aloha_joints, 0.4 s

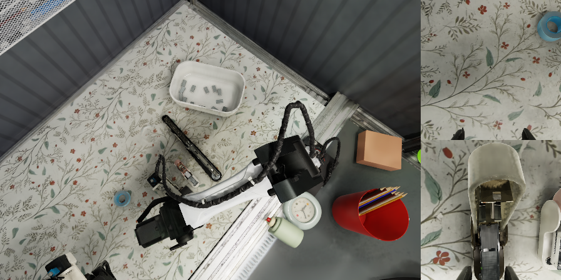R joints 65 121 90 -57 20 69, 221 36 37, 30 -12 -94, -10 -99 10, 23. L joints 3 57 43 -48 7 13, 245 295 129, 48 -10 -87, -21 -98 0, 47. Camera 139 -8 760, 18 -21 -96, -76 -65 0
[0.050, 0.991, 0.757, -0.834, 0.129, 0.226, 0.49, 1.130, 2.109, 1.565, -0.995, 0.345, 1.202, 0.24]

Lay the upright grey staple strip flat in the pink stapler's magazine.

[0.050, 0.991, 0.757, -0.834, 0.129, 0.226, 0.50, 1.125, 2.067, 1.633, -1.105, 0.353, 1.195, 0.25]
